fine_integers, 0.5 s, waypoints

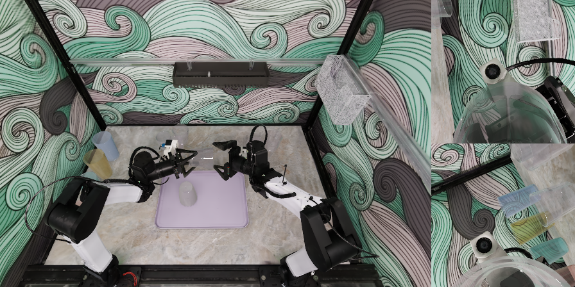R 372 -55 214, 54 80 -26, -42 -1 -91, 95. L 358 24 213, 35 -94 4, -10 0 99, 73. Camera -129 -58 877, 65 0 -76, 0 -100 -1
37179,-5545,21445,-16347,8318,-1640,9549,35805,2364,21329,15292,2033,3615,7281

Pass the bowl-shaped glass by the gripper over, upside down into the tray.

39228,-10946,19974,-19669,6977,-3332,9652,33043,5845,20770,18372,913,4000,5543
